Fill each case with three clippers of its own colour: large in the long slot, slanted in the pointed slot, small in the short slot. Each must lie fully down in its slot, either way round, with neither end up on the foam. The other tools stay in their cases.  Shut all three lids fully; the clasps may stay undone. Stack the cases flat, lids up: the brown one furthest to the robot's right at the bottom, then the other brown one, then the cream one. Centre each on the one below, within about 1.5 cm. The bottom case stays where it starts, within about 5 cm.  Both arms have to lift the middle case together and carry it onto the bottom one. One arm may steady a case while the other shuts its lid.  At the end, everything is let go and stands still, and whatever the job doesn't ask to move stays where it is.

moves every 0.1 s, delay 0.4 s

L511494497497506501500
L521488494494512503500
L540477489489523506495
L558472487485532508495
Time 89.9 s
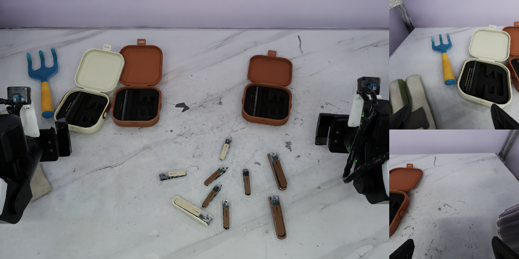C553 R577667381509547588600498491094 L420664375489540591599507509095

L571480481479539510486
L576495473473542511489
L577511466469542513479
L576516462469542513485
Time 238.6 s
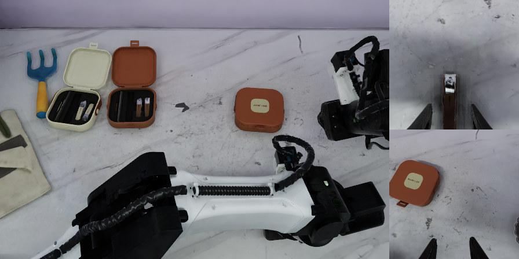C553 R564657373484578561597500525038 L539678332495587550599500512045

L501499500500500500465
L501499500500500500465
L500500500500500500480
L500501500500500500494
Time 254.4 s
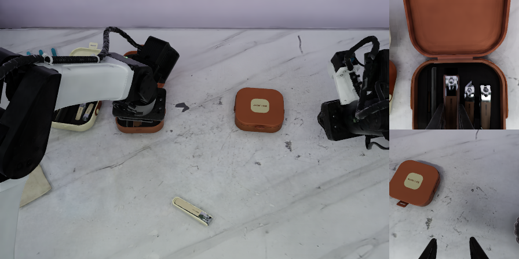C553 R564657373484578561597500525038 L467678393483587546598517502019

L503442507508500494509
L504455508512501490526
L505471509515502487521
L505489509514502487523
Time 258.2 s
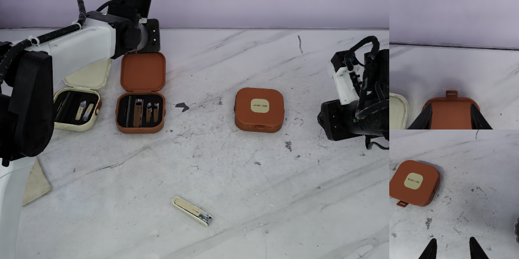C553 R564657373484578561597500525038 L467657433500566575600496503045

L502543499494501502500
L502534500495501502500
L502528500496501501500
L502522501
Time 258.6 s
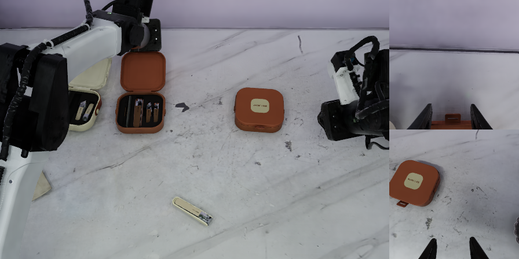C553 R564657373484578561597500525038 L467665438499569572600498502045

L502518501
L502518501
L501518501
L501518501
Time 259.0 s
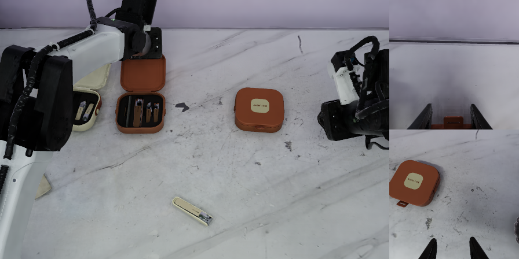C553 R564657373484578561597500525038 L467670438499571570600500502045

L501518501
L501518501
L501518501
L501517500
L501513499
L500506500
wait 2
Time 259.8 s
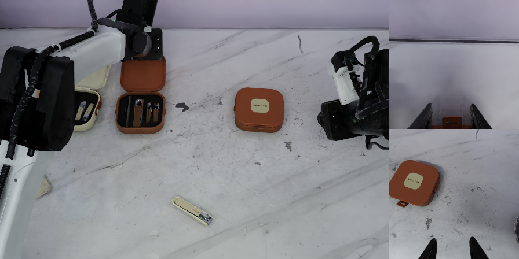C553 R564657373484578561597500525038 L467672438499572570600500501045

L501500501501500500469
L501500501501500500469
L500500501501500500483
L500500500500500500494
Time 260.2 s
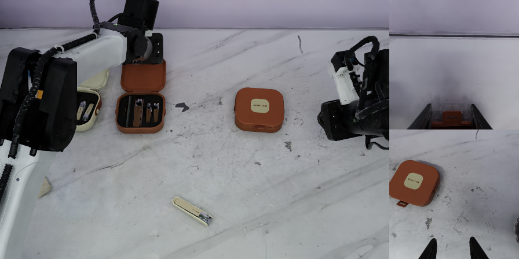C553 R564657373484578561597500525038 L467674438499573569600500501045

L500500500500500500494
L500500500500500500494
hold
hold
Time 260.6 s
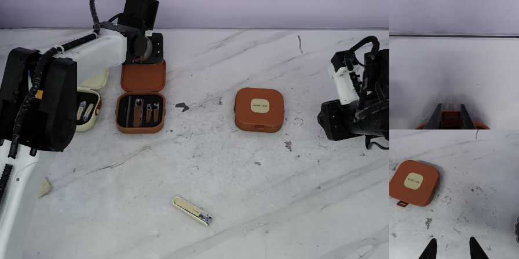C553 R564657373484578561597500525038 L467674438499573569600500501021

L500486503503500500490
L500473505505500500490
L501457505511499500504
L502441505516499499500
L501442492515499500500
L499446480514499501500
L499455483511499501500
L503466491509500500500
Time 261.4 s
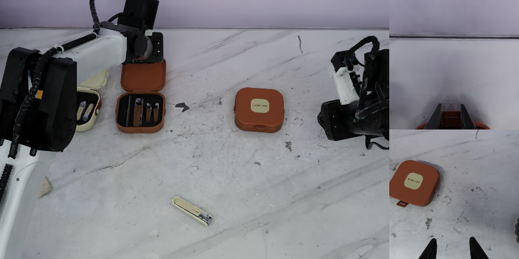C553 R564657373484578561597500525038 L467673438499572570600500501021

L504475500507500500500
L502480499505499500500
L501480499505499500500
L501480499505499500500
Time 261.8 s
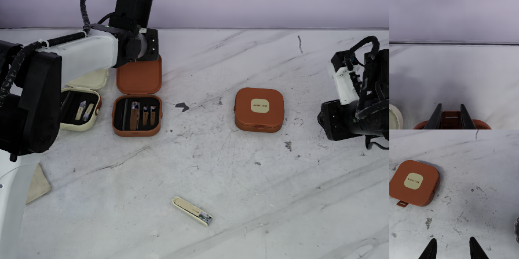C553 R564657373484578561597500525038 L466665434499566575600500501021

L501480499505499500500
L502480499505499500490
L501480499505499500490
L501481499504499500504
L502481499504499500500
L501481499504499500500
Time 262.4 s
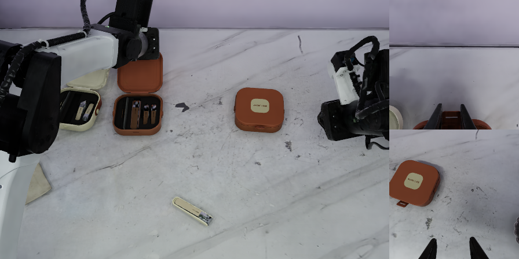C553 R564657373484578561597500525038 L466664434499565576600500501021

L502481499504499500490
L502481499504499500490
L502481499504499500504
L502481499504499500500
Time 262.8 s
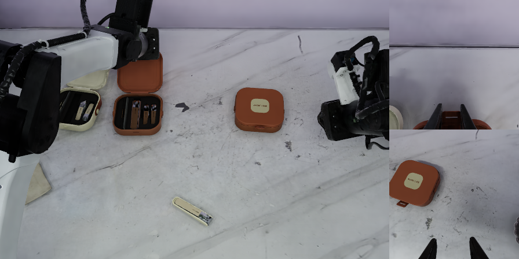C553 R564657373484578561597500525038 L466664434499565576600500501021

L502481499504499500500
L502482499503499500490
L500487500
L499494500501499500504
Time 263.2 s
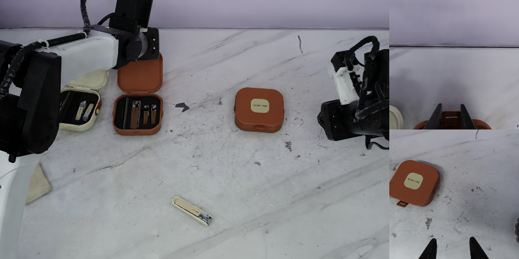C553 R564657373484578561597500525038 L466664434499565576600500501021

L498499501
L497501500
L498501500500499500490
L498501500
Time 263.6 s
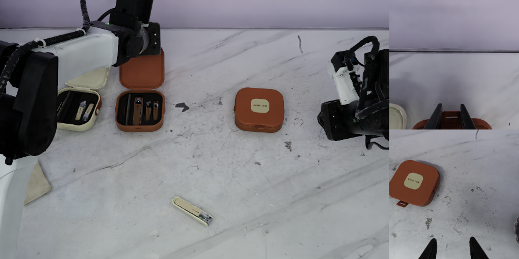C553 R564657373484578561597500525038 L467659433499562578600500501021

L498501500500500500504
L498478500514499499500
L499455500528498498500
L500446488535498499500
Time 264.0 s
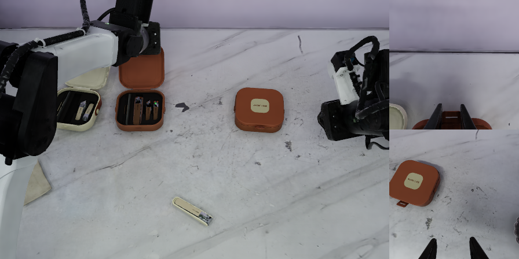C553 R564657373484578561597500525038 L467659433499562578600500501021

L503442481538498499500
L502447473539498498500
L501452469540498498500
L499476466534498499500
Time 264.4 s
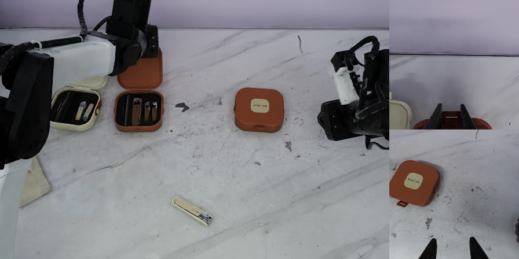C553 R564657373484578561597500525038 L466657432498557582600500502021

L499497463529499500500
L500505461522499501500
L500513460516499501500
L501521463509500502500
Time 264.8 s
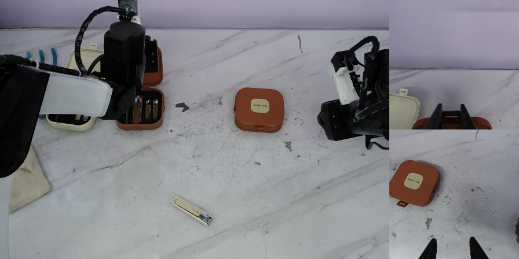C553 R564657373484578561597500525038 L467648419498526597600501502021

L502528466503501503500
L500547477491501506515
L498564486480500509515
L501539490473502506515
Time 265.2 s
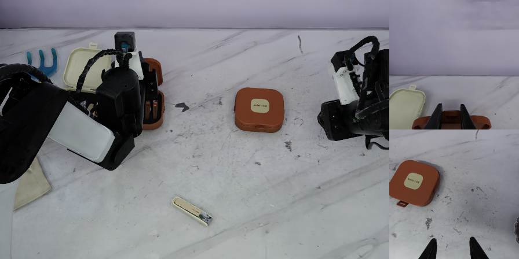C553 R564657373484578561597500525038 L467647406497505600600500503021

L503516488467503504505
L501511497460502503500
L501512508459502500500
L500544512453501501500
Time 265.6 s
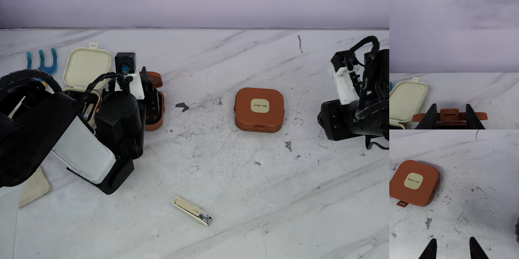C553 R564657373484578561597500525038 L468650399498503600600501502035

L495581504445501503500
L492593490444501504500
L494590480445500502500
L498573464452501500500
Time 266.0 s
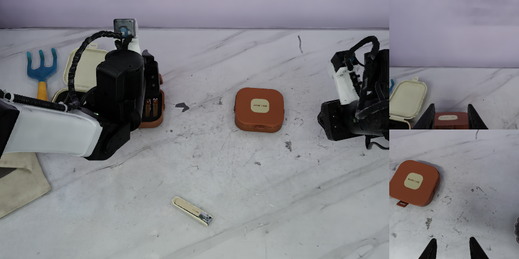C553 R564657373484578561597500525038 L470639401499524597600499501039

L500554455459501498500
L500557454464501498500
L499563459467500499500
L498560471473499500500
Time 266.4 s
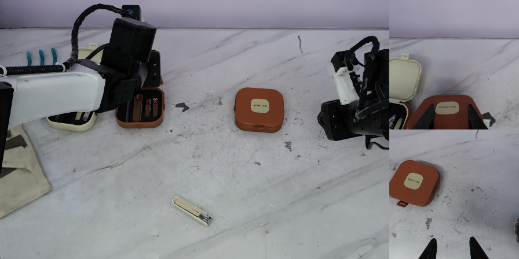C553 R564657373484578561597500525038 L469652404499560580600501501039

L498560479477499500500
L496556482481499501500
L495549485484499501500
L496538488487499501500
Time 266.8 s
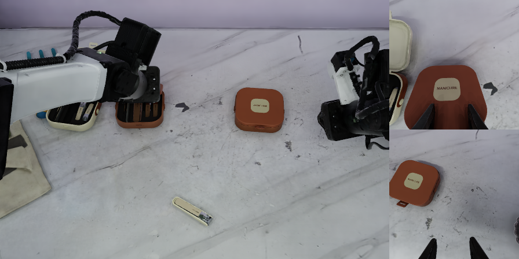C553 R564657373484578561597500525038 L469662395500579561600500501039

L496532489489499501500
L496527490490499500500
L496524490491499500500
L496524490491499500500
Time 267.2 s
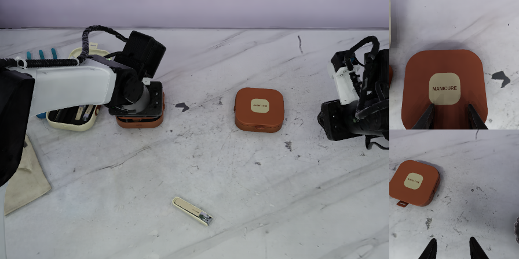C553 R564657373484578561597500525038 L470672392499585552600501500039

L495524490491499501500
L495524490491499501500
L495524490491499501500
L495524490491499501500
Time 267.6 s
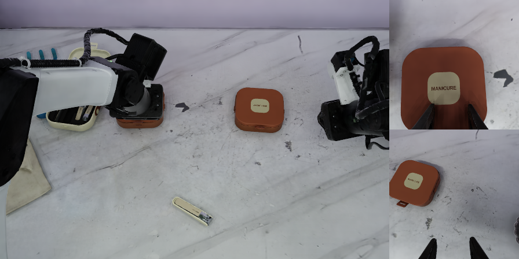C553 R564657373484578561597500525038 L470674392500586551600500500039

L495524490491499501500
L495522491491499501500
L495521491492499501500
L495521489492499501500
L495521487492499502500
L495521487492499502500
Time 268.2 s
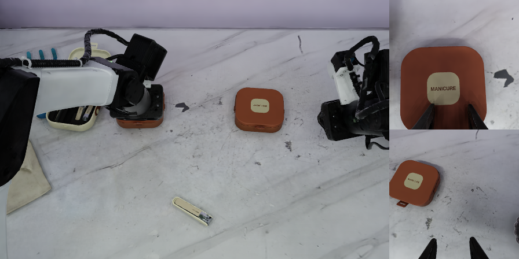C553 R564657373484578561597500525038 L470674392500586551600500500039

L500521482492499502500
L505522477492500502500
L509522473492500502500
L510522470491500502500
L512522468490501502500
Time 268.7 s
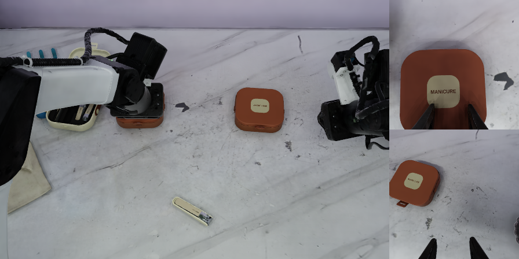C553 R564657373484578561597500525038 L470674393500586551600500501039

L509522469490502501500
L508522470490502501500
L506522470490502501500
L508522468489502501500
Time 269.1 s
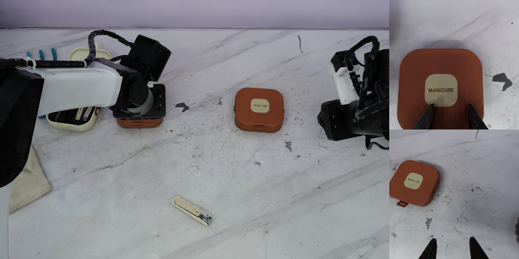C553 R564657373484578561597500525038 L471674392498585552600500504039

L509522466489503501500
L510522465488503501500
L507522467488503501500
L505522469488503501500
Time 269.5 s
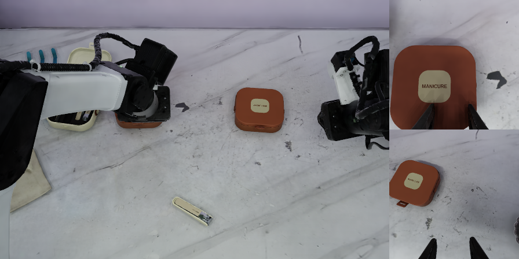C553 R564657373484578561597500525038 L473674391497584554600500504039

L502522471488503501500
L501522471488503501500
L501522471488503501500
L501522471488503501500
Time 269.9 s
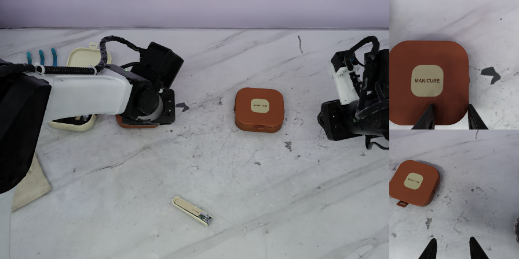C553 R564657373484578561597500525038 L476674389498584554600500504039

L501522471487503501500
L501522471487503501500
R487501504500495501505 L502512476487503501500
R474502507501489502505 L502501480487503501500
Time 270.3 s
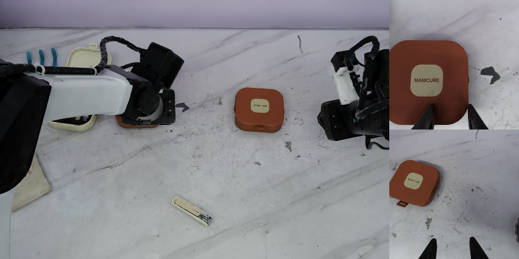C553 R564657373484578561597500525038 L476674389498584554600500504039

R452504513502480503511 L502481489488503501500
R434503519504472504508 L501461501490502501500
R423500524507467506513 L493457512498515499510
R419499525508465507509 L483465513503529497510
R418498524509464507513 L469487504505542497516
